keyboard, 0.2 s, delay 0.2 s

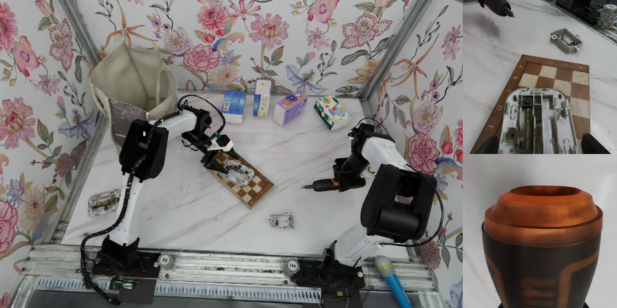R 374 800 411, 0 100 1, 11 1 -99, 40. L -2 783 479, 78 42 -46, -51 0 -86, 68. Camera 859, 0 83 55, 100 0 0

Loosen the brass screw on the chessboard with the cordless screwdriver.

R> a13 r28 w14 i7 q8 l10 x40 L> d1 f10 w3 i1 q1
